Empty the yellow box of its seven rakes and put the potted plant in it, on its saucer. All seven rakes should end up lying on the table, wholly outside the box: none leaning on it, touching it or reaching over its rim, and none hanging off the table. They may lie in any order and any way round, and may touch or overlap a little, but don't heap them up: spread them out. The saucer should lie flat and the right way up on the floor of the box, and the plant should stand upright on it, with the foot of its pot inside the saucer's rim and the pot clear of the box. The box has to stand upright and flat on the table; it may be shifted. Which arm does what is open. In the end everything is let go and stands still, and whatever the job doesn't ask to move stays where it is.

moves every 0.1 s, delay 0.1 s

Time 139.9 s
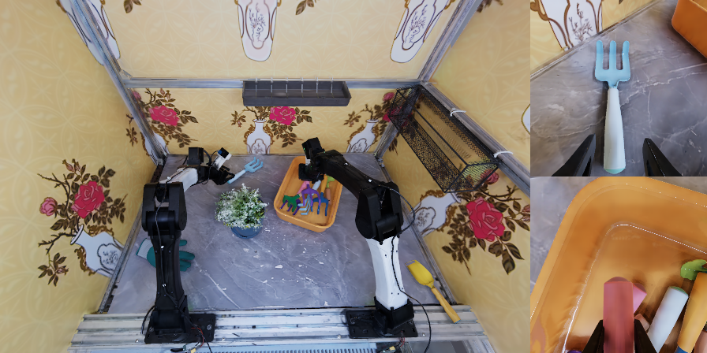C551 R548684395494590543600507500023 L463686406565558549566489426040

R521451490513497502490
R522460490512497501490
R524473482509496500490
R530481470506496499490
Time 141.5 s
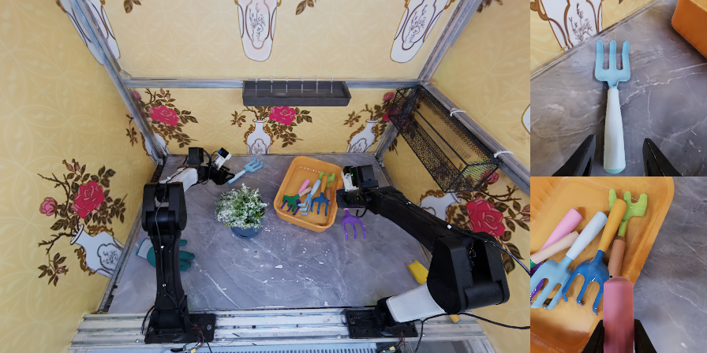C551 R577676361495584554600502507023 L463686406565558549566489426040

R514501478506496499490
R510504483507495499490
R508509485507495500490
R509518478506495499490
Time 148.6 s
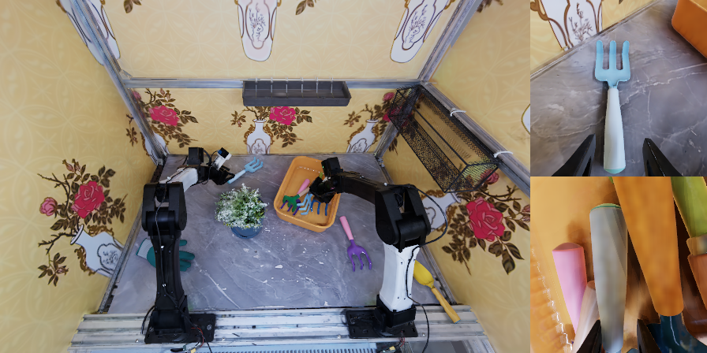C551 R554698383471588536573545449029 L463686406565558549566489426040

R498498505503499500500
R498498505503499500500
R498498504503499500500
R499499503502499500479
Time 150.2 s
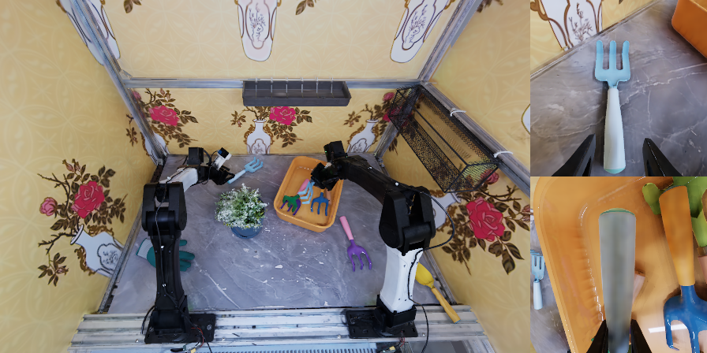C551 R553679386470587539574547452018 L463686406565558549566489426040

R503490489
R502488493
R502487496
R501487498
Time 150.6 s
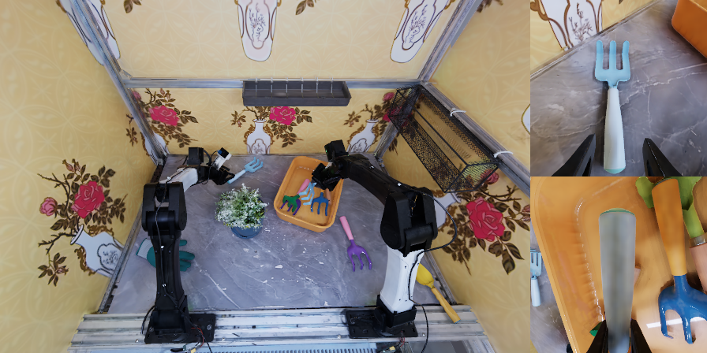C551 R553678384470588536574545450018 L463686406565558549566489426040

R501490500
R501495501
hold
R501503501
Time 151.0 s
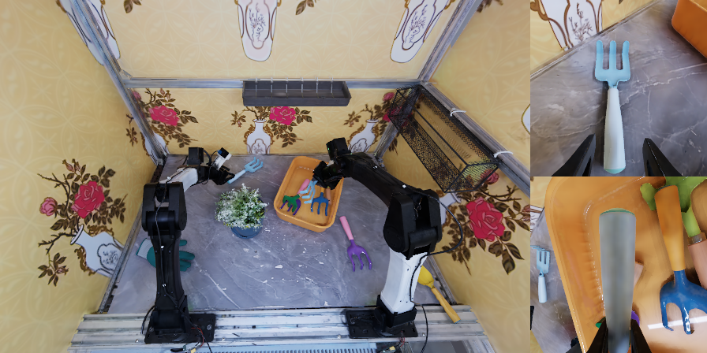C551 R554674383470587538574547452018 L463686406565558549566489426040

R501503501
R501503501
R501503501
R500503501
R500503501
R500503501
R500503501
R500503501
R500503501
R500503501
R500503501
R500503501
R500502501
R499503500
R500495491498502498490
R500488482497504495490
R502485468495506493490
R501479455494507492490
R502474447494508492490
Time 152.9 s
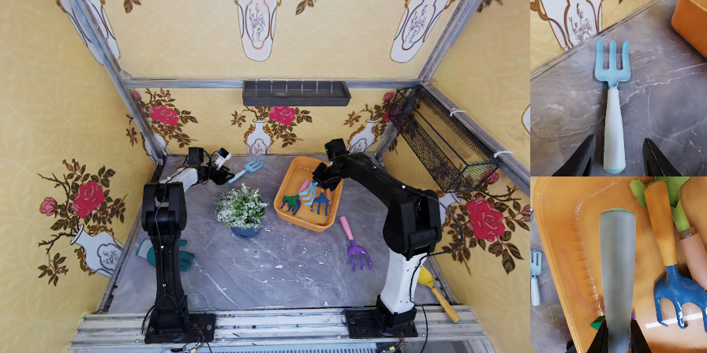C551 R554675380475590536575542448018 L463686406565558549566489426040

R505476445494509492490
R508482445494510491490
R509490443492511490490
R509495456493509492490
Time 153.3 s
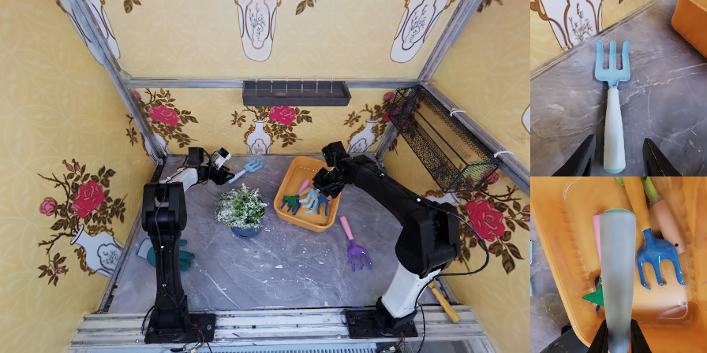C551 R553668364484593533574533441018 L463686406565558549566489426040

R509497456494509492490
R511499454494510491490
R511500445493510490490
R509497457495508492490
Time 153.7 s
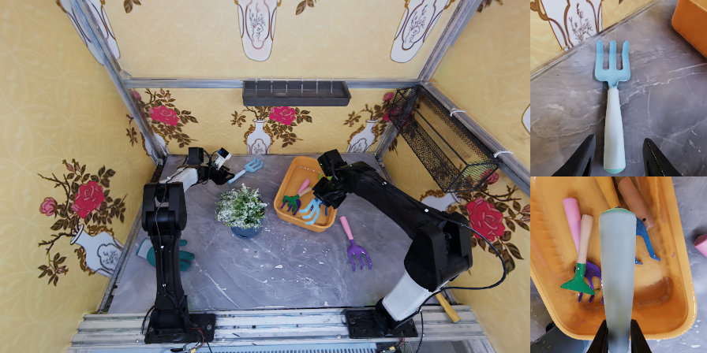C551 R554669352493596528572524435018 L463686406565558549566489426040

R510500458495509492490
R511505456495510491490
R511510447493510490490
R511506457495508492490
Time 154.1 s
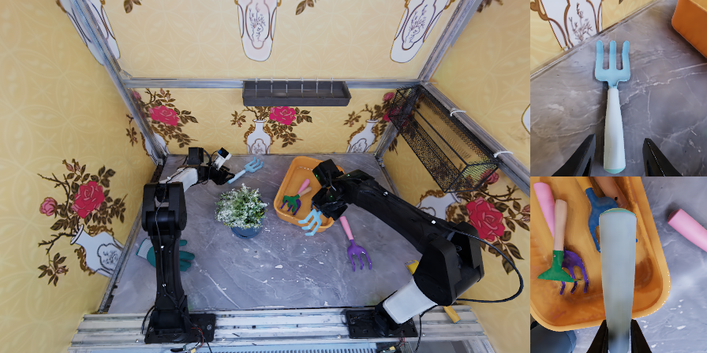C551 R553672341500597524570517431018 L463686406565558549566489426040

R511507461495509492490
R511511461495510491490
R509518454494510489490
R510513461495508491490
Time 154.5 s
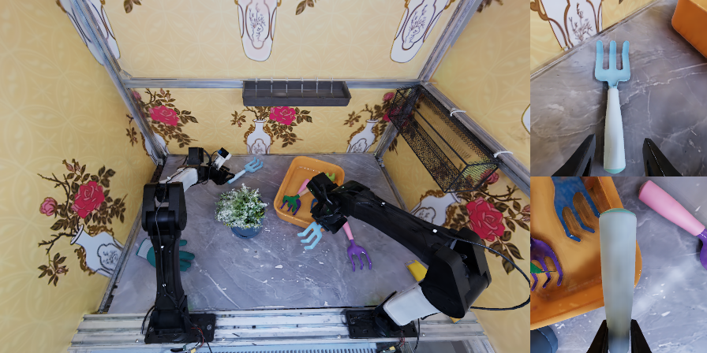C551 R553675333506598520567511427018 L463686406565558549566489426040

R511515464496509491490
R511517466496510490490
R508524461495510489490
R508517470496508491490
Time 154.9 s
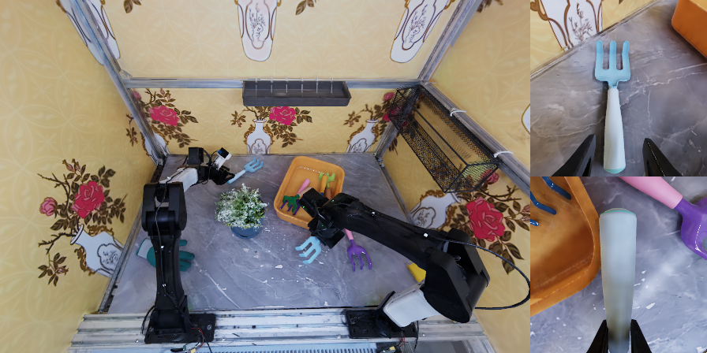C551 R553682323513598513563502423018 L463686406565558549566489426040

R509524477496509491490
R510532482496509490490
R510528484497507490490
R510526487498505492490
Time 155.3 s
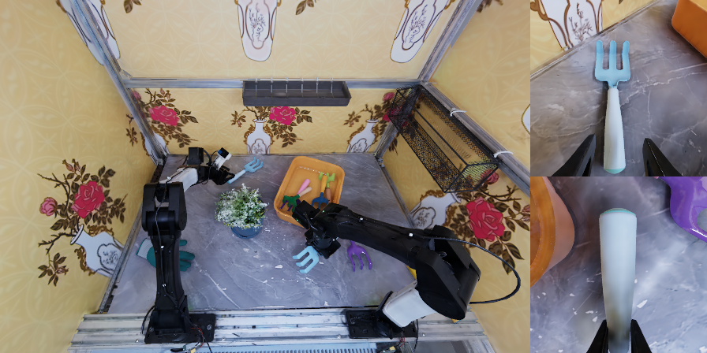C551 R552692316520598507558494419018 L463686406565558549566489426040

R509520493500503495490
R510514495500502495490
R511509494499502494490
R511503493499502494490
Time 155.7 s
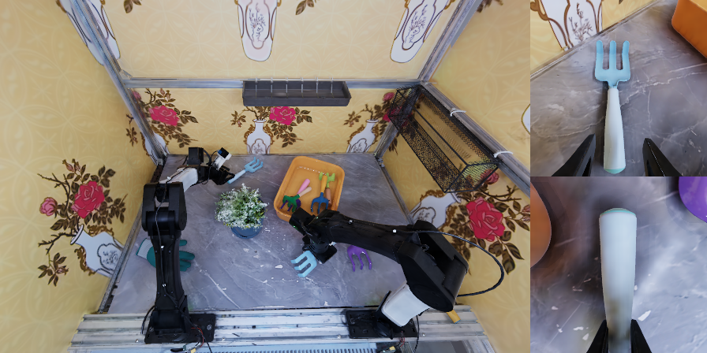C551 R551696316520598508557495418018 L463686406565558549566489426040

R512501492499501494490
R513501491498501494519
R513501491498501494519
R512500491498501494514
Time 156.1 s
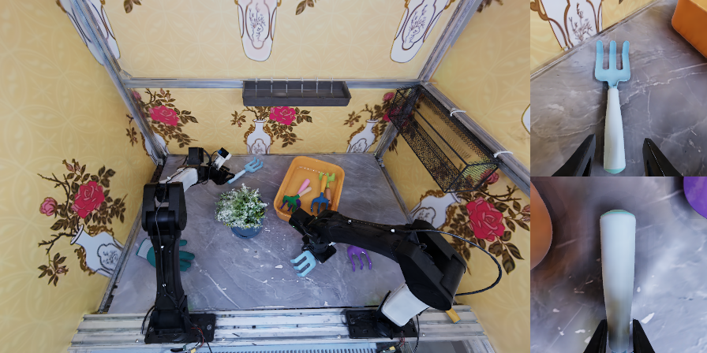C551 R552697317520598509556496417028 L463686406565558549566489426040

R510499492498501495500
R504486492498500497500
R499473493
R495460495
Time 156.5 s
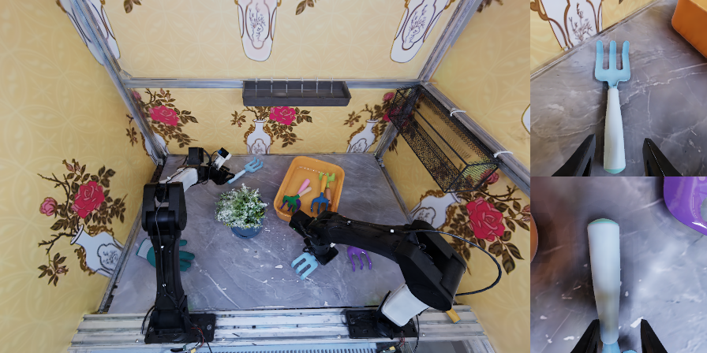C551 R554696314525597506555491417035 L463686406565558549566489426040

R491450500
R496455508502498502493
R502464513501495501493
R507474524501491500500
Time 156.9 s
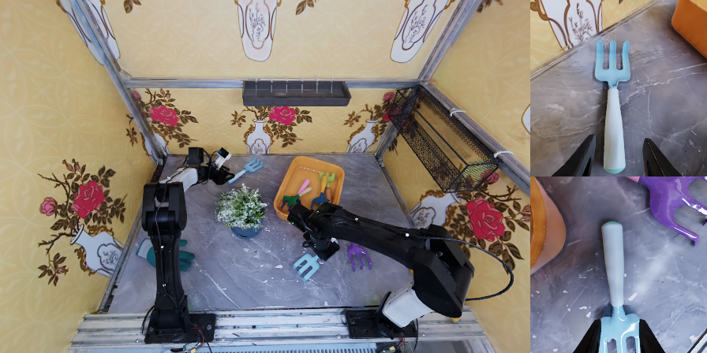C551 R552684315524597508556493418031 L463686406565558549566489426040

R509478536501488500500
R508480541502486500500
R506484545502484500500
R506488546502482500500
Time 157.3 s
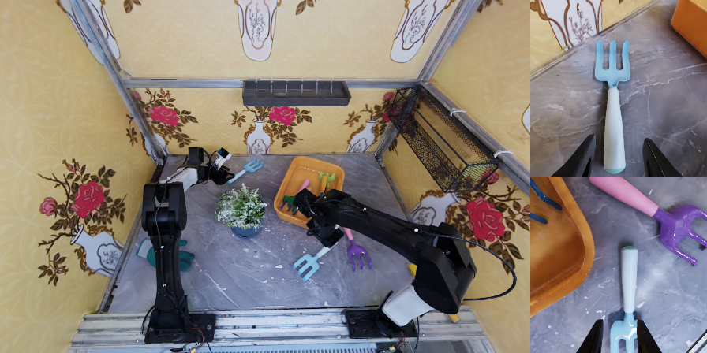C551 R555678326524596512563494423029 L463686406565558549566489426040

R506490548502482500500
R505491552503482501500
R503492555505481502500
R502493557505481502500
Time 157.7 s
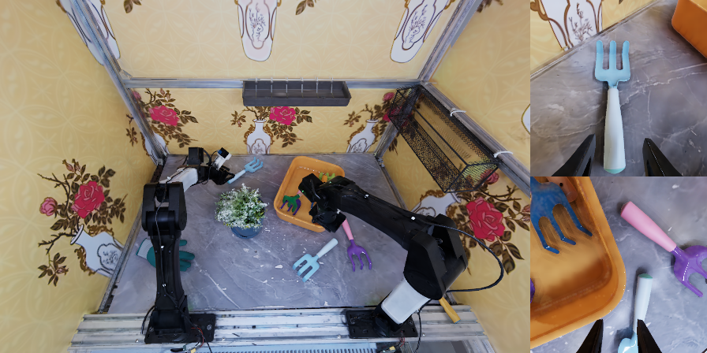C551 R558676338523596514573493432029 L463686406565558549566489426040

R502496558506481502500
R501497559507481502500
R501499559507481502500
R501500560507482503500
